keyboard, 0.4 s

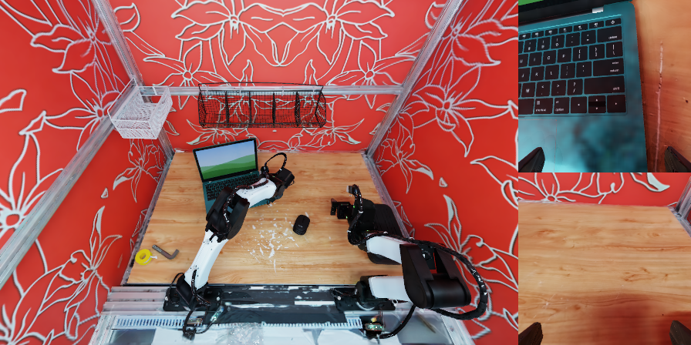R 370 775 495, 5 42 90, 100 -6 -3, 96. L 9 834 583, -32 78 54, 94 21 25, 96. Camera 870, 0 76 65, 100 0 0

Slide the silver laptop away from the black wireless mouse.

L> a7 f11 s2
